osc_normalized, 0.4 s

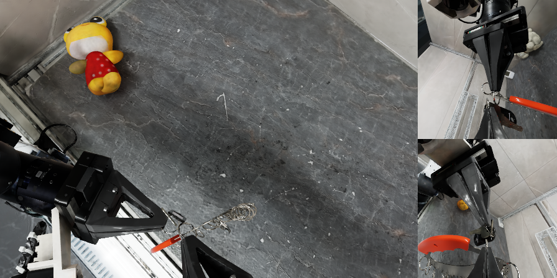R 118 -4 361, 25 94 -22, 70 -2 72, 1. L 110 51 363, 47 -88 0, -32 -18 -93, 2. Camera 145 -2 750, 19 18 -97, 70 -71 0

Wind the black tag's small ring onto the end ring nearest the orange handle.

[-0.001, -0.002, 0.001, 0.005, -0.001, 0.002, 1.00, 0.003, -0.002, -0.001, 0.005, -0.001, 0.000, 1.00]
